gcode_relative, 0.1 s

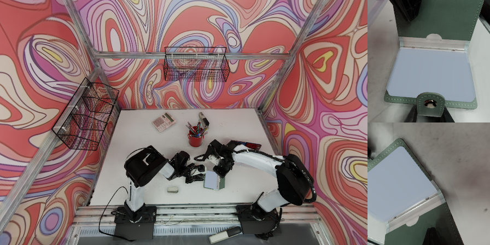R 188 -145 62, -3 -4 -100, 69 -72 1, 0. L 180 -40 13, -12 -85 -51, -99 12 3, 21. Camera -124 74 888, 63 -1 -77, -2 -100 1

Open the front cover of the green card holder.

T1 G91 G1 X-1.5 Y-4.2 Z-1.8 A0.2 B-0.1 C0.3 S0.5
T2 G91 G1 X0.0 Y-0.2 Z-0.6 A0.0 B0.0 C0.0 S13.9
